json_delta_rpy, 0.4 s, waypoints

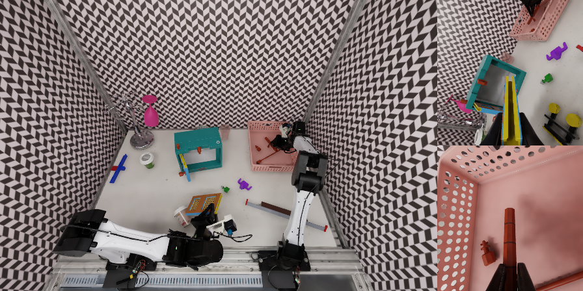R 568 -353 62, 55 43 -71, 2 -86 -51, 14. L 142 -23 193, 94 -28 -20, -31 -45 -84, 14. Camera -119 -55 878, 64 1 -77, 0 -100 -1

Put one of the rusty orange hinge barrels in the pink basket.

{"right": {"position": {"x": 7.2, "y": -5.2, "z": -15.2}, "rotation": {"roll": -0.7, "pitch": -0.8, "yaw": -0.5}, "grip": 0.00}, "left": {"grip": 0.00}}
